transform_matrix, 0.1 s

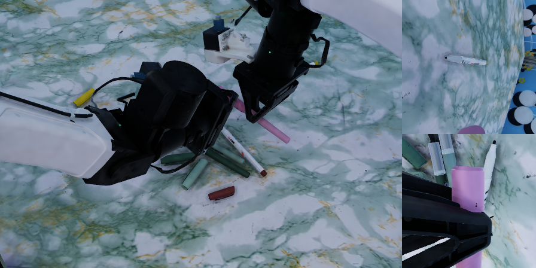R 285 -36 96, -25 18 -95, 76 -57 -31, 10. L 305 6 91, 70 -52 -49, 39 -30 87, 17. Camera -109 9 707, 49 5 -87, 10 -100 0
right matrix: 0.595 0.762 -0.254 0.285 0.803 -0.567 0.182 -0.036 -0.005 -0.313 -0.950 0.096; gripper: 0.010
left matrix: 0.598 0.391 0.700 0.305 0.801 -0.300 -0.518 0.006 0.008 0.870 -0.492 0.091; gripper: 0.017

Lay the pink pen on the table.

right matrix: 0.605 0.755 -0.253 0.286 0.796 -0.576 0.186 -0.036 -0.005 -0.314 -0.949 0.096; gripper: 0.000
left matrix: 0.603 0.385 0.699 0.305 0.798 -0.299 -0.523 0.003 0.008 0.873 -0.487 0.091; gripper: 0.000
